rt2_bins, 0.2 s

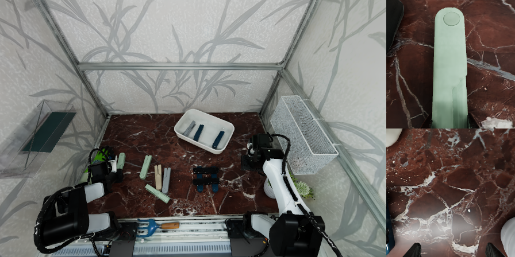R 251 -326 154, 32 -3 -95, -9 -100 -1, 58. L 287 364 21, 67 5 -74, 7 -100 0, 28. Camera -108 -38 891, 63 -2 -78, -2 -100 1

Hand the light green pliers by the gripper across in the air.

0 128 128 128 128 128 128 99 128 128 133 128 128 128 255
